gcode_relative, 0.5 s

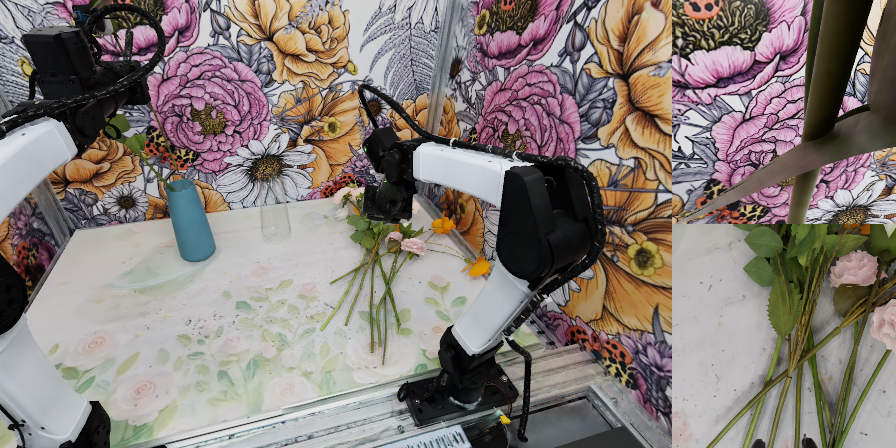R 337 -257 183, 51 -6 -86, -32 -94 -13, 18. L 489 204 492, 98 -19 6, -19 -98 3, 3. Camera -284 7 633, 80 -20 -57, -25 -97 0

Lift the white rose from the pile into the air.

T1 G91 G1 X10.7 Y-32.0 Z-45.2 A-0.9 B10.3 C-7.7 S17.2
T2 G91 G1 X0.3 Y1.2 Z0.1 A0.1 B0.0 C0.2 S0.4
